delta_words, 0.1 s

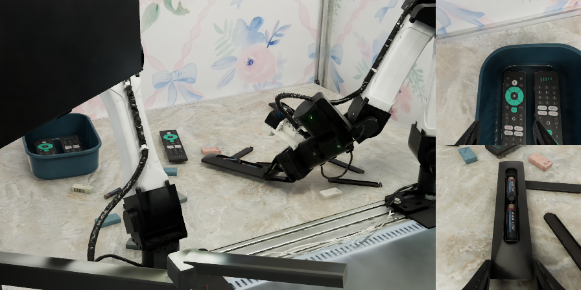R 130 611 1256, -67 61 42, 52 -2 86, 43. L -386 524 1363, -33 80 51, 92 15 37, 50. Camera 639, 1 40 92, 100 -1 0

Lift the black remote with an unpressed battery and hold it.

R left 13 up 5 near 11 tipnear 1 ccw 3 tipleft 4 close 11 L down 3 near 1 tipaway 0 close 1
